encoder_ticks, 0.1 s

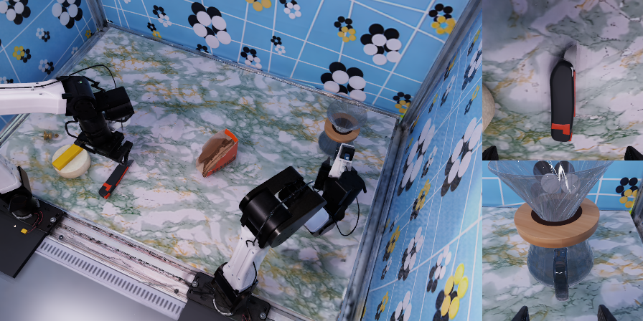R joints -29 107 40 46 -36 -10, 435 -437 94, 94 14 -31, 13 -99 -4, 46. L joints -40 87 65 -68 0 -39, 199 140 109, -1 1 -100, 0 -100 -1, 92. Camera -190 -422 1011, 49 21 -85, 40 -92 0
1719,3267,2499,2570,1638,1933,46,1598,3043,2791,1279,2048,1600,92

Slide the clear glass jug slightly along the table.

1708,3331,2490,2679,1596,1918,45,1598,3043,2791,1279,2048,1600,92
